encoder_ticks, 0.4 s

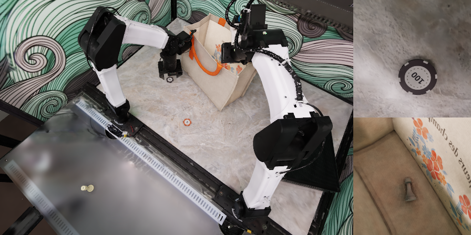R joints 41 120 122 -54 0 0, 415 48 231, 47 39 -79, 65 -76 1, 55. L joints -11 98 61 -49 -7 -57, 303 261 54, 9 10 -99, 72 -70 0, 64. Camera -96 -78 712, 33 25 -91, 60 -80 0
2509,3418,3430,1439,2051,2051,55,1926,3165,2745,1485,1966,1402,64

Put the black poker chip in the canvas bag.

2499,3408,3428,1459,2048,2050,55,1923,3165,2744,1488,1960,1398,64
